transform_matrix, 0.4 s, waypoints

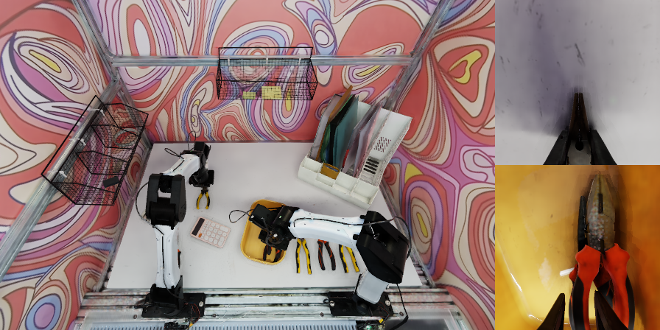R 200 -26 40, 18 6 -98, -39 -91 -13, 29. L 470 255 14, 19 0 -98, 0 -100 0, 20. Camera -120 59 885, 63 0 -78, -1 -100 -1
right matrix: 0.902 -0.394 0.178 0.200 -0.410 -0.910 0.062 -0.026 0.137 -0.129 -0.982 0.040; gripper: 0.029
left matrix: 0.982 -0.003 0.191 0.470 -0.003 -1.000 0.001 0.255 0.191 -0.001 -0.982 0.014; gripper: 0.020

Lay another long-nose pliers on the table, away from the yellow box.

right matrix: 0.902 -0.394 0.177 0.200 -0.410 -0.910 0.062 -0.026 0.136 -0.129 -0.982 0.040; gripper: 0.000
left matrix: 0.981 -0.003 0.193 0.470 -0.003 -1.000 -0.001 0.255 0.193 0.000 -0.981 0.012; gripper: 0.035
